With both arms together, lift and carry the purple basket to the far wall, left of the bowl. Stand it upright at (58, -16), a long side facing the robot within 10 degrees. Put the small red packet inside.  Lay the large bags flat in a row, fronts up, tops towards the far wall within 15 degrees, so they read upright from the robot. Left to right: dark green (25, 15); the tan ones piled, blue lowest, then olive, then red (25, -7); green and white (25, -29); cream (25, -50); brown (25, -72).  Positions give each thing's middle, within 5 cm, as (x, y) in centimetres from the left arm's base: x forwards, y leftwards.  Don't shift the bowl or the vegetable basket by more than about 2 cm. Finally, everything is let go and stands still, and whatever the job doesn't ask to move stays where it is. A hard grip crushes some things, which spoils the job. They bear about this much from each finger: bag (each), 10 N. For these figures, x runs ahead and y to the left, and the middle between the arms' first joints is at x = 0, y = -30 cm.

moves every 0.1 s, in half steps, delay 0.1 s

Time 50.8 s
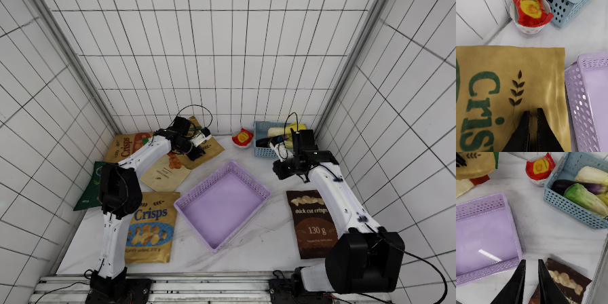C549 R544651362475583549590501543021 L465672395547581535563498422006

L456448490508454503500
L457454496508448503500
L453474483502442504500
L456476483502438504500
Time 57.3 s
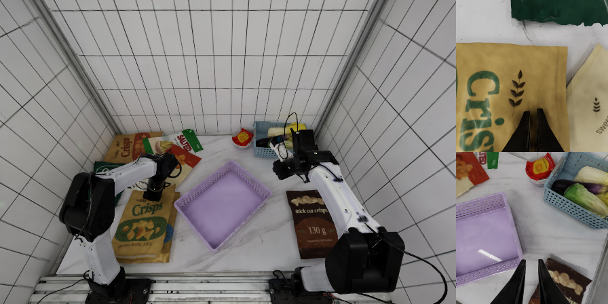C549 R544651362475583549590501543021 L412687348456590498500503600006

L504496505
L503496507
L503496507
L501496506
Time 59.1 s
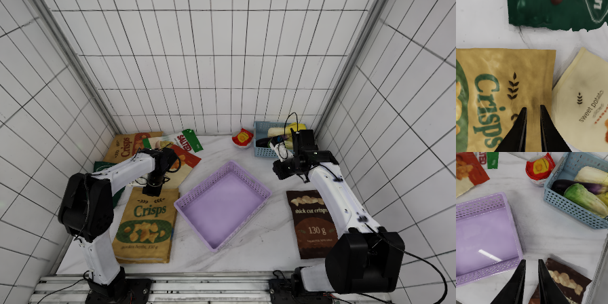C549 R544651362475583549590501543021 L411678352458591500498499600016

L403408505494496498505
L405440502489498498500
L412464502491500496500
L426482504491502496500
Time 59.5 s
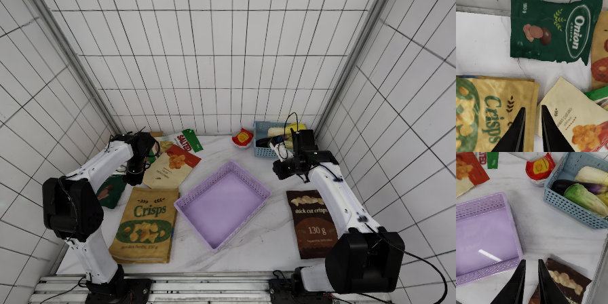C549 R544651362475583549590501543021 L394666356459591499491497600020

L430494509490502493500
L430502516491502492500
L428510517491500492500
L427518516491500492500
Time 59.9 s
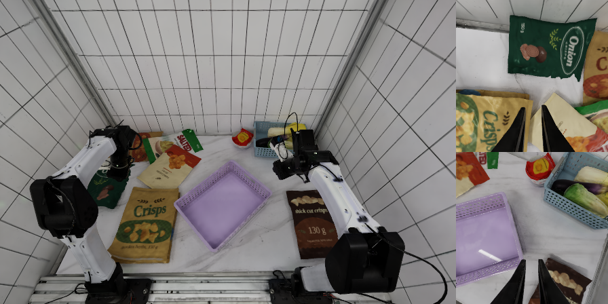C549 R544651362475583549590501543021 L383664359461592497488498599020

L426522518494500491500
L435522519494500491500
L439538520496502492500
L448550521497502493500
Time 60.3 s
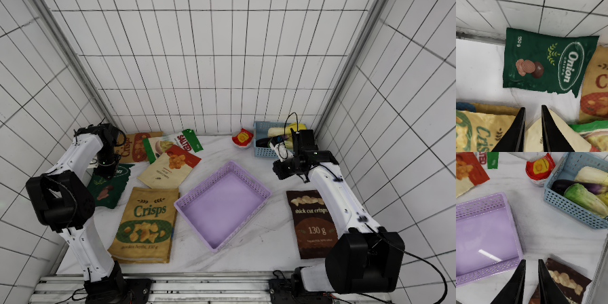C549 R544651362475583549590501543021 L370667362465593494484500599020

L453558520496504495500
L461556520
L470550521
L475540519
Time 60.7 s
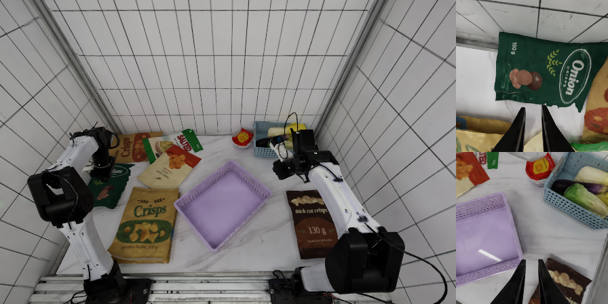C549 R544651362475583549590501543021 L362674363467594492484503599020

L480536516
L483536511
L487536506
L489536505499502497500
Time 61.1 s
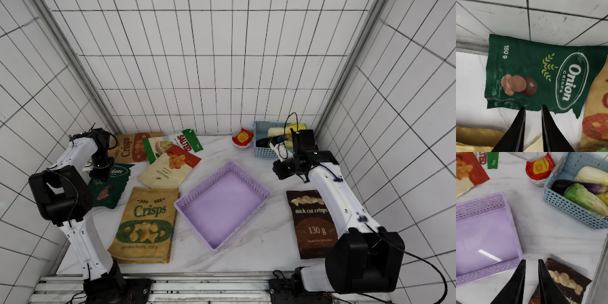C549 R544651362475583549590501543021 L359677366466594494485501599020

L492538502
L490538501
L490536501
L494532501
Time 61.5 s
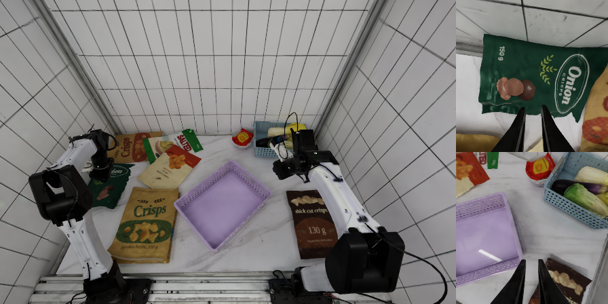C549 R544651362475583549590501543021 L358679367467594495485500599020

L498526499
L499522497
L501522496
L501522496
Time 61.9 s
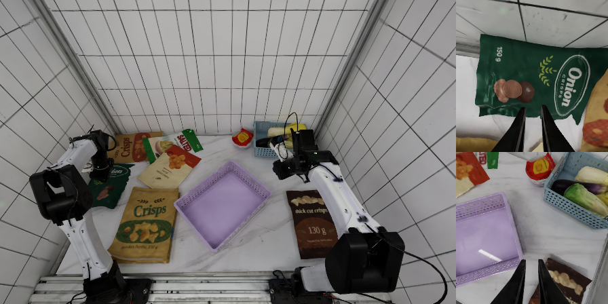C549 R544651362475583549590501543021 L357680367467594495485500599020

L501520496
L501518496
L499512497
L499506497
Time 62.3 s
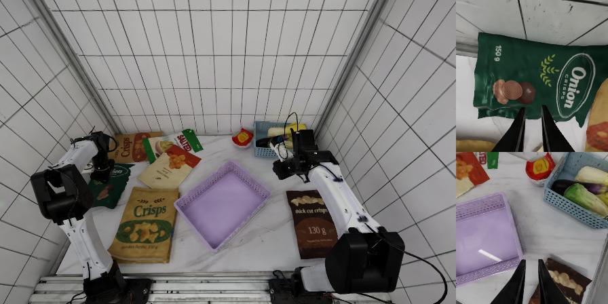C549 R544651362475583549590501543021 L357683366467594494486501599020

hold
hold
hold
L493522486497508501500
L489538473497514501500
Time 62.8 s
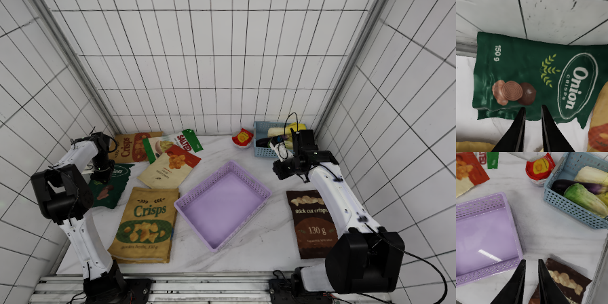C549 R544651362475583549590501543021 L357684366468594494486502599020

L485544468498518503500
L481520485507518504500
L482486512516514508500
L483486511510508507500
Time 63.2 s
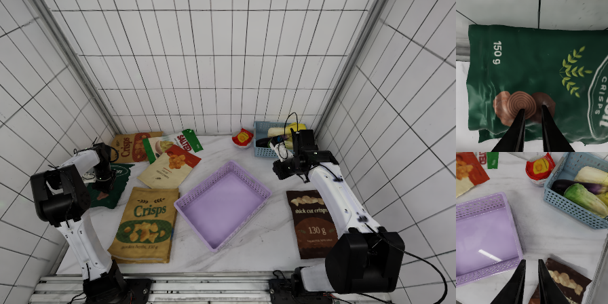C549 R544651362475583549590501543021 L356693360468594491494507600020

L487486508508504506500
L489486505507502504500
L492486504505500503500
L496486502
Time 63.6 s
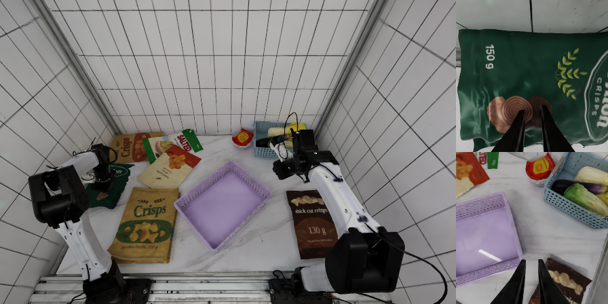C549 R544651362475583549590501543021 L355694361467594495496504600020

L496486502
L498494503
L498500503
L496504502
L496508502
